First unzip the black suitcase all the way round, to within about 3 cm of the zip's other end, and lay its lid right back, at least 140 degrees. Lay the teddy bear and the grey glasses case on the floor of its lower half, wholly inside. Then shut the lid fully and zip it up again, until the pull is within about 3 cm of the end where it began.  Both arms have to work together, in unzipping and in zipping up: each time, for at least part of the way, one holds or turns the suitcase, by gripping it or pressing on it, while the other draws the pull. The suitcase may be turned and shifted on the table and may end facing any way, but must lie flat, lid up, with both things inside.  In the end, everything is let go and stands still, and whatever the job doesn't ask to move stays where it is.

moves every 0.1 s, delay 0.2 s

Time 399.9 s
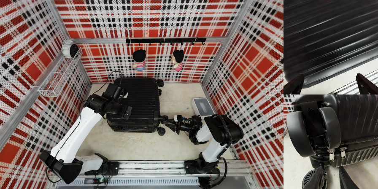C551 R537694344407513534534497594031 L467654344524589539591494458089

done
